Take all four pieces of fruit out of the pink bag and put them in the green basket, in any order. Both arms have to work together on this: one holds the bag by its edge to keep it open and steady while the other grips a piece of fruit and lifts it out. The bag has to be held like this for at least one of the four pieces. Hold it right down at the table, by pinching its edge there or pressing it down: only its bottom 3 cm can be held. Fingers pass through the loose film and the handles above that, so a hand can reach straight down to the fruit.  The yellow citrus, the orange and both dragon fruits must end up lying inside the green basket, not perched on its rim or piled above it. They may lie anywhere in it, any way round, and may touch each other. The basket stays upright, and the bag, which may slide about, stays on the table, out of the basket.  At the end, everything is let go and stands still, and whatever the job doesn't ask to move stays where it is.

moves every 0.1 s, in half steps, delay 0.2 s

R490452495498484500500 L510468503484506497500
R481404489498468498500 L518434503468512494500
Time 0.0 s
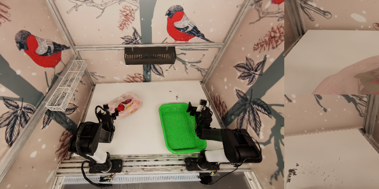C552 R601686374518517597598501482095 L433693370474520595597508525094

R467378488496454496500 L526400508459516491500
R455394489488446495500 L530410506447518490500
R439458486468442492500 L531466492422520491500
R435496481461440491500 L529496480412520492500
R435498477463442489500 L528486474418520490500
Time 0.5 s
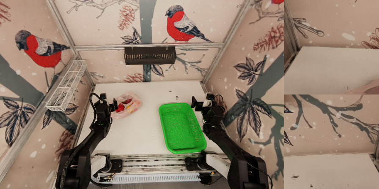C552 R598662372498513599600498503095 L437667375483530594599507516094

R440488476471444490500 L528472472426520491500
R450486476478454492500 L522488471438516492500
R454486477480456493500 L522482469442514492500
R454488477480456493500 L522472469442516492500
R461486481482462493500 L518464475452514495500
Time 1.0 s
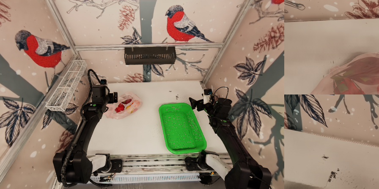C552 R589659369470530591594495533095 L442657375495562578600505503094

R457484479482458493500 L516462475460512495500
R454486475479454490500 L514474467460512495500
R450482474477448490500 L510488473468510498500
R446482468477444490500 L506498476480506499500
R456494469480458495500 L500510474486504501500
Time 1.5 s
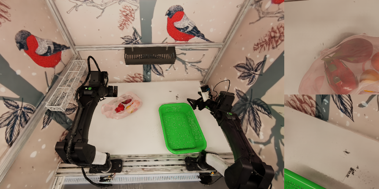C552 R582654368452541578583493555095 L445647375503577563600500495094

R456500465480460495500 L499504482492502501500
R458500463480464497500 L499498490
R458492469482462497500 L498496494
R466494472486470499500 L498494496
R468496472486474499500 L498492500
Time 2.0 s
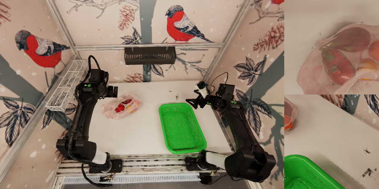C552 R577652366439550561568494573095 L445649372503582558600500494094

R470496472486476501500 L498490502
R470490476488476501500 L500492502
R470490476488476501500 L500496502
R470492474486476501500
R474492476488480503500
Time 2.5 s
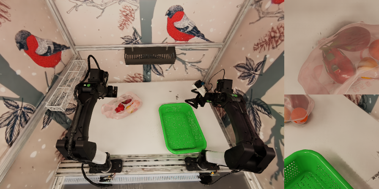C552 R574650364435555551559495581095 L445648372503581558600501494094

R479496479490484503500
R483498479492490505500
R485496481492492505500
R485494485493494508500
R485494487493494508500
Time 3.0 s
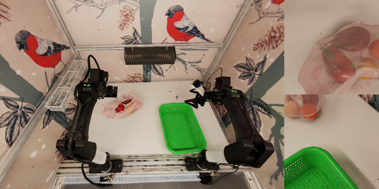C552 R572650363433558546554496584095 L445648372503581558600501494094

R489494489496494506500
R492496493498496504500
R496498496
hold
hold
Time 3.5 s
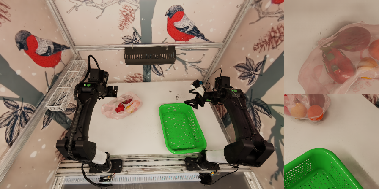C552 R570649362430557542552500586095 L445648372503581558600501494094

hold
hold
L486528499490494497494
L472554496480490497494
L462580493472484496500
L463600491464484495493
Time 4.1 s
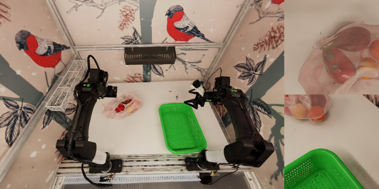C552 R570649361430557542551500586095 L443649372502582558600500496089

L463606487462482493493
L463600485462482493500
L463600479462480493493
L463600479460480493493
L464600475458480493500
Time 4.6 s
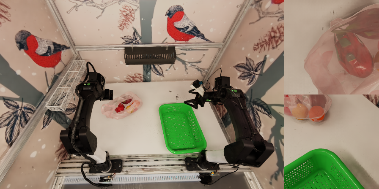C552 R570649361430557542551500586095 L435665372499591542600498507079

L464600475458480493493
L464600471458480493494
L466596470458480493500
L478572470466486496500
L482564469468486496493
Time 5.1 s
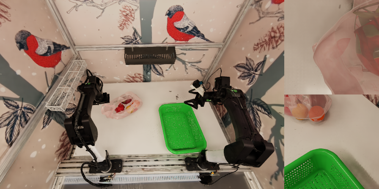C552 R570649361430557542551500586095 L426682372498597523598497519070

L484554469472488496493
L482556471472488496500
L484554471472488496500
L488546471474490496500
L492536473478490498500
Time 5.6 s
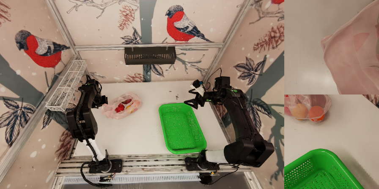C552 R570649361430557542551500586095 L422692371500599512597497525063

L494528474480492499500
L494524475480492499500
L494524475480492499500
L492524475480492499500
L494520475482492499500
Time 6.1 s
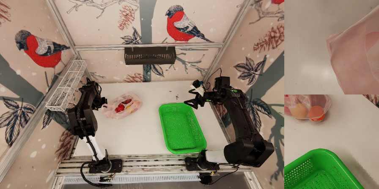C552 R570650361430557542551500586095 L420697370501600506596497528063

L496514478484494501500
L498510478486496501500
L499506480486496501500
L499506480486496501500
L500506478486496501500
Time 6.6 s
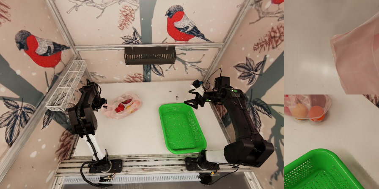C552 R570650361430557542551500586095 L420699370501600504595498530063

L500508476486496501500
L499506480488498501500
L501504484492498499500
L501500492
hold
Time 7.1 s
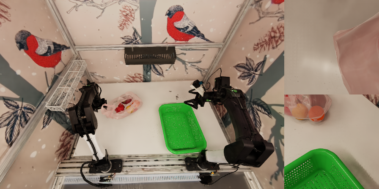C552 R570650361430557542551500586095 L419700368501600499595499531063

hold
hold
hold
R477514512498496500500 L498530506
R454530523498490498500 L497560510
R437544534498488498500 L495586512
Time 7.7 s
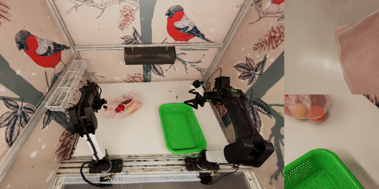C552 R570650362429557542551500586095 L420700367501600498595499531063

R439554546496490498500 L497590508
R442556554496492498500 L497576508
R442552556498492496500 L497560508
R440550554498492496500 L497548508
R438550554498492496500 L498546504
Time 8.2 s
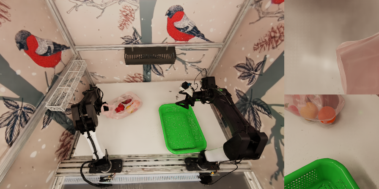C552 R555659366426559532539499592095 L419713368501600497595500531063

R440550554498492498500 L500544500
R438546556500492498500 L500534498500500500495
R438538558504492498500 L500524496500500500495
R436530560506492498500 L502516496
R434530560506490498500 L502514494
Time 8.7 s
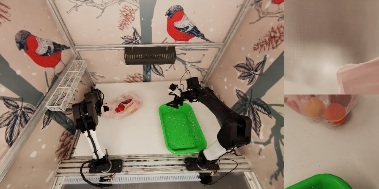C552 R542671373425562522530502595095 L419718370501600498595500531059

R434534560504490498500 L503514492
R434538558502490498500 L503514490
R434540554502490498500 L503512492498500500492
R432540551502490498500 L502508496500500500492
R432540551502488498500 L500504500500500500495
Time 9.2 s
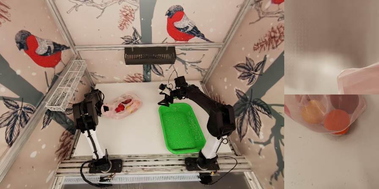C552 R528679381424563515521501598095 L419720369501600498595500531055

R432542551502488498500 L500502500500500500493
R436544550502488498500 L500502500500500500493
R443544540500488496500
R458538529500490496500
R466532522498492496500 L500502498500500500485
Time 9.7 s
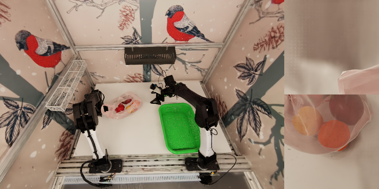C552 R514687390423564510512500599095 L419720369501600499595500532045

R473530518496494496500 L500502498498500500485
R475528518496494496500 L500502498498500500492
R479530515496496496500
R483528509494496496500
R485526507494496496500
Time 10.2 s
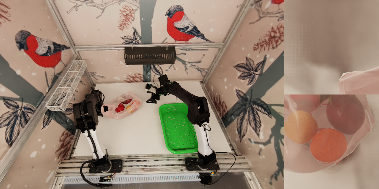C552 R508691393424564507507499600095 L419721369501600498595500532030

R485524509496496496500
R487524507496496498500 L500496502
R490524505496498498500 L500496504
R494522506 L500498504502500500487
R496518504 L500498504502500500487
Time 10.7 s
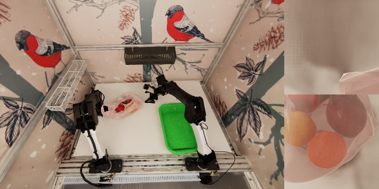C552 R505693395424565505505499600095 L419721369501600498595500532030

R496514504 L500498504502500500485
R498514504 L500498504502500500492
R498514504 L502498504502500500493
R498512504 L502500502
R498512502 L502500502502500498492
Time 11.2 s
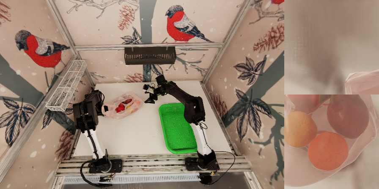C552 R505694395424565505505499600095 L419721369500600498595500532008

R498510500 L502500500500500498493
R500504500 L502500500500502500495
L500502500500502502495
L496502498500502502495
L496500498
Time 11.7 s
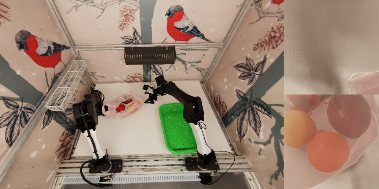C552 R505695395424565504505500600095 L419721369502600498594499533005

L496502498
hold
L496502498
L496502498
L496502498
L496500498
L496502498
L496502498
L496502498
R482524499 L496500498
R466550498500498500500 L498500498
R450570498
R440582496 L496500498
R440576500 L496500498
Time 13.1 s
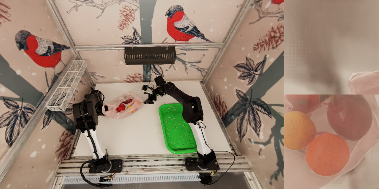C552 R501700395424565503503500600095 L419721369502600499595498532005

R445560506 L496500498
R455540511
R461524515504504502500 L496500498
R465512516506504504500 L496500498
R467508514506504504500
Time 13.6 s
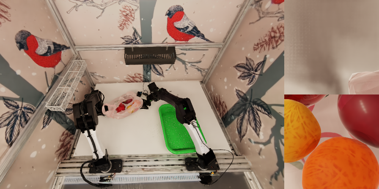C552 R492714393426567500502503600095 L419721369502600499595498532005

R471512508
R479508509
R481506509
R483504509
R481506509
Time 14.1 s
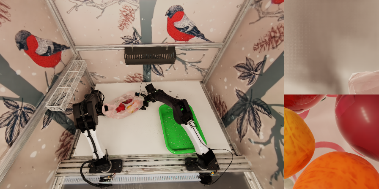C552 R488716394425566501503502600095 L419721369502600499595498532005

R479510507
R480512505
R486510505
R492508503
R496506504
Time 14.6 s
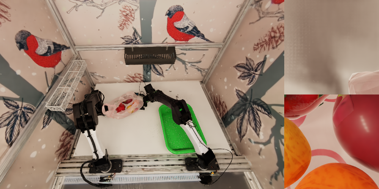C552 R485717394425566502503500600095 L419721369502600499595498532005

R498506504
R498506504500502500495
R498506504500502500495
R498506504
R498506502
R498506502
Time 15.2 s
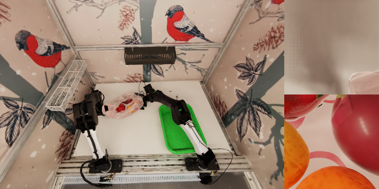C552 R484717395424565502503500600090 L419721369502600499595498532005

R500504500
R502504500498500498460
R502504498498500498460
R502502498498500500460
R502500496498500498460
